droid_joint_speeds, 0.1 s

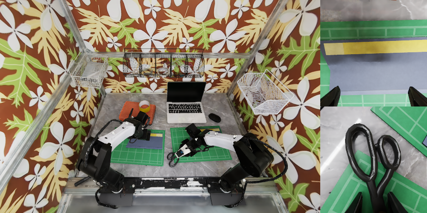R joints 33 92 43 -28 -32 -88, 183 -74 24, -14 52 -84, 83 52 18, 35. L joints -24 88 56 -47 -4 -20, 275 193 68, 20 -1 -98, -8 -100 0, 94. Camera -115 68 878, 63 -1 -78, 0 -100 1

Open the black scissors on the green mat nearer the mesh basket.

[0.55, 0.01, 0.39, -0.40, 0.58, 0.13, 0.62, 0.00, 0.00, 0.00, 0.00, 0.00, 0.00, 0.00]
